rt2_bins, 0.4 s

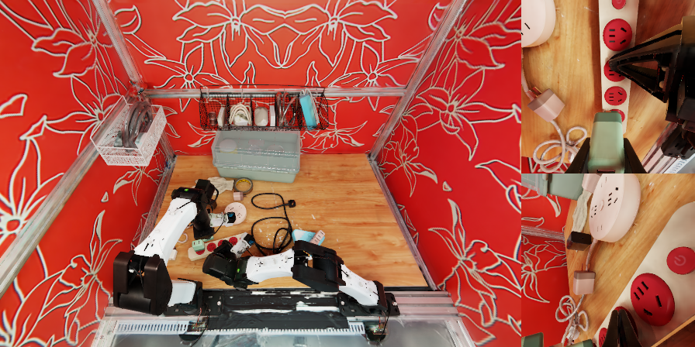R 210 215 42, 82 30 -48, -31 -48 -82, 0. L 210 271 127, 0 1 -100, -96 -28 0, 26. Camera -128 63 883, 64 1 -77, 0 -100 -1

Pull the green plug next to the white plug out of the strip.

0 130 131 137 137 123 125 255 127 128 128 128 129 128 220
